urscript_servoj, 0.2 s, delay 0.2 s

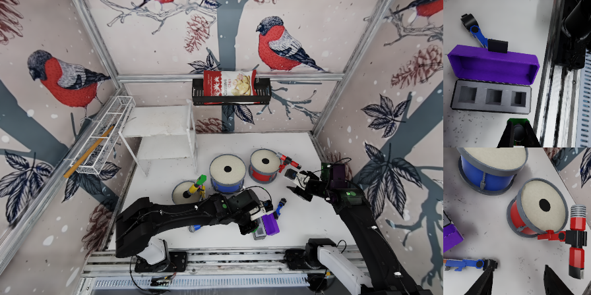R joints 0 50 48 -45 -23 -58, 250 -239 211, 60 40 -69, 78 -48 40, 50. L joints -69 89 60 -25 11 3, 111 -77 134, 2 -60 -80, -97 -21 13, 11. Camera -124 59 879, 65 -1 -76, -1 -100 0
servoj([0.0007, 0.8672, 0.8291, -0.7929, -0.4069, -1.0196]) # right
rq_move(118) # right
servoj([-1.2033, 1.5521, 1.0403, -0.4307, 0.1977, 0.0466]) # left
rq_move(224) # left

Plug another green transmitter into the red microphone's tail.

servoj([0.3042, 0.6150, 0.5798, -0.4774, -0.1420, -0.8442]) # right
rq_move(117) # right
servoj([-1.1479, 1.3648, 0.9411, -0.4649, 0.2550, -0.2124]) # left
rq_move(255) # left
